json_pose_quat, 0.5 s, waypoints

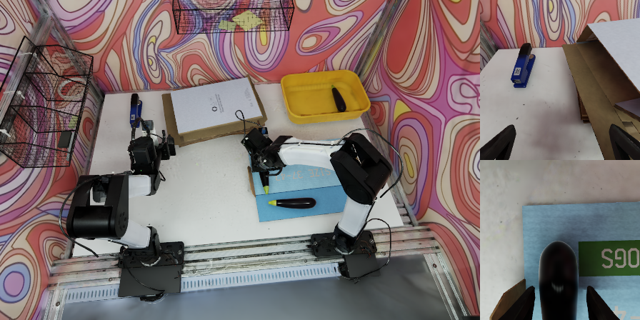R 295 -75 46, 41 1 -91, 4 -100 1, 50. L 381 305 111, 92 8 -38, 6 -100 -5, 90. Camera -189 39 918, 50 -3 -87, -6 -100 0
{"right": {"position": [0.295, -0.075, 0.046], "rotation": [0.002, -0.977, -0.022, -0.210], "gripper": 0.050}, "left": {"position": [0.381, 0.305, 0.111], "rotation": [0.037, -0.831, -0.014, -0.554], "gripper": 0.090}}

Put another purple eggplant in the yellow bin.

{"right": {"position": [0.293, -0.075, 0.029], "rotation": [0.000, -0.979, -0.031, -0.202]}}
